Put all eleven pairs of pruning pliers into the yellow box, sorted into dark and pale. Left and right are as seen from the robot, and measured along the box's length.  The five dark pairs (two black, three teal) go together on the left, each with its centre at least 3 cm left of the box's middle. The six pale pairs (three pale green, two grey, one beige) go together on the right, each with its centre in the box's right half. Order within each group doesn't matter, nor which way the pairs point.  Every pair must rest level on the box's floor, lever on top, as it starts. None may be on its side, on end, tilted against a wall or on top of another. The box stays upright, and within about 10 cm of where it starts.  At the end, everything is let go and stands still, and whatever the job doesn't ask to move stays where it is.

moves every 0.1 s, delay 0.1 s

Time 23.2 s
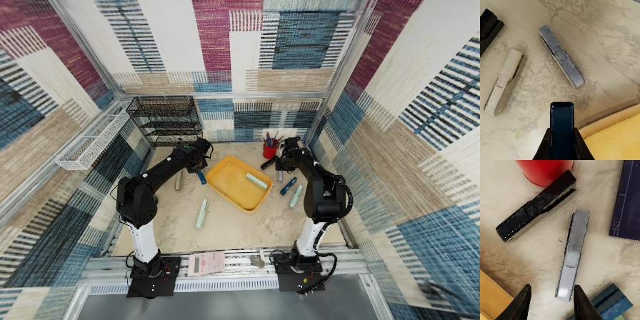C552 R555678377492592539599510496043 L437668372474588540585502552020

R518479517513515503500 L526496484500478503490
R510478513511509502500 L523498484500480504490
R504477510509505500500 L516499483499482505490
R502478508508503500500 L509498484499484505490
R502479506508503499500 L501495487499488505490
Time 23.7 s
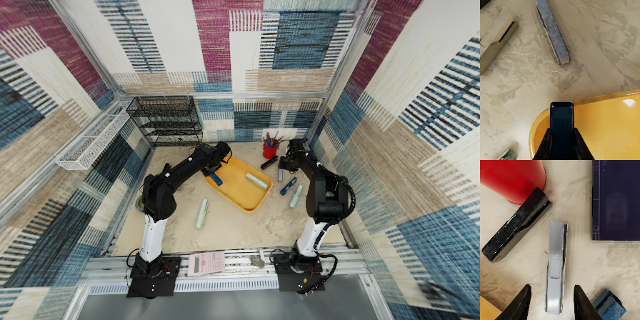C552 R560679380495589545598514484043 L453670368468588535573500568020

R502479506508503499500 L498494489499490505490
R502481505507502499500 L498494490500491505490
R502488504504501500500 L499494492500492505490
R501496502 L499496491499494505490
L499495492499495505490
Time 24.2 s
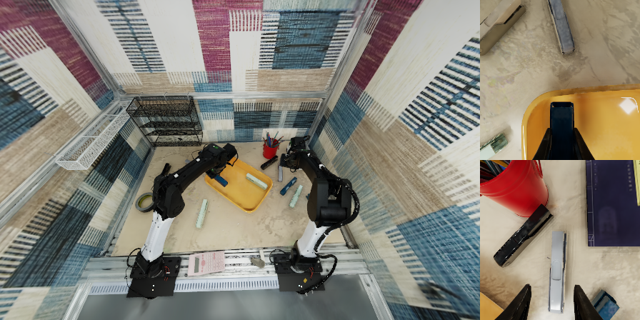C552 R561673382496586551597515482043 L457672366464588531566501575020

R500502500 L497495493499495505490
R500502500 L498494493499496505490
R500502500 L497494493499496505490
R500502500 L494494493499497505490
R500502500 L492493494499498505490
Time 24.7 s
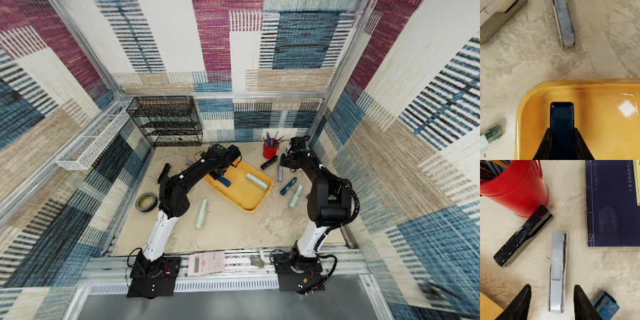C552 R561673382496586551597515482043 L460673365463588529562501578020

L490492495499499505490
L490492496499500505490
L491492496499500505490
L492493497499500505490
L494494498500500503490
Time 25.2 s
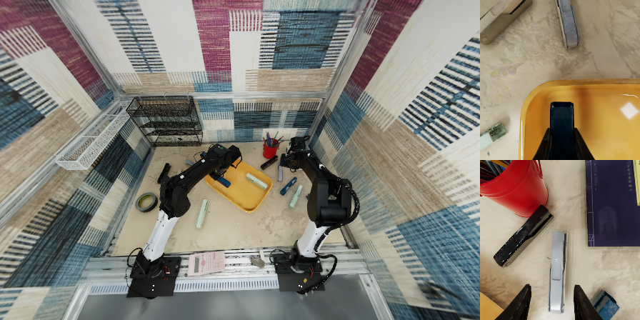C552 R561673382496586551597515482043 L459672364460587528561502579020

L496498499
R500502500 L498501499
R500503500 L499501499
R500503499 L499501499
R500502499
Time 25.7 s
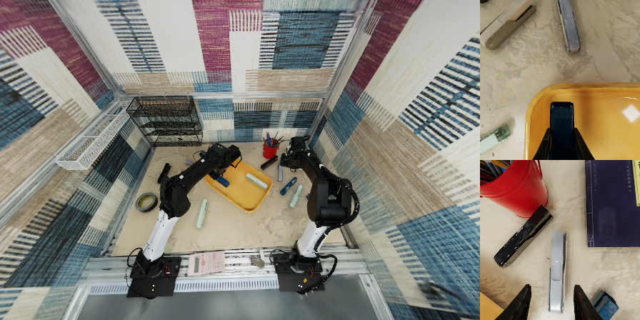C552 R561673382496586551597515482043 L458671364459586528561503579020

hold
hold
hold
hold
R500512507 L501510500
R500524514500501500500 L501521498
